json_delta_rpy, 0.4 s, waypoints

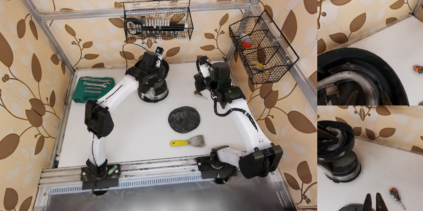R 349 -216 304, 81 31 -50, 35 -94 0, 6. L 470 -48 253, 69 -43 -58, -53 -85 0, 24. Camera -190 -1 956, 52 -2 -86, -8 -100 -2

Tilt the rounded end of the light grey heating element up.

{"right": {"position": {"x": 0.0, "y": 0.5, "z": 0.4}, "rotation": {"roll": -0.2, "pitch": 0.0, "yaw": 0.0}}, "left": {"position": {"x": -0.5, "y": 0.8, "z": 0.9}, "rotation": {"roll": -0.1, "pitch": 0.1, "yaw": 0.7}, "grip": 0.02}}
